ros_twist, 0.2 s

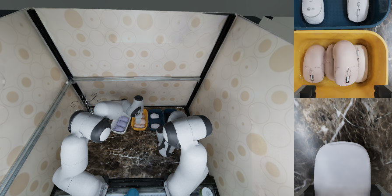R 289 -252 34, -7 -22 -97, 94 -33 1, 55. L 530 -15 144, 2 2 -100, -100 3 -2, 69. Camera -91 -49 1128, 66 -4 -75, -3 -100 3

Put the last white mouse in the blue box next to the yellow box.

right_twist: {linear: {x: 0.104, y: 0.026, z: 0.110}, angular: {x: 0.03, y: 0.00, z: 0.13}}
right_gripper: {position: 0.015}
left_twist: {linear: {x: -0.035, y: 0.100, z: 0.150}, angular: {x: 0.01, y: -0.01, z: -0.01}}
left_gripper: {position: 0.078}
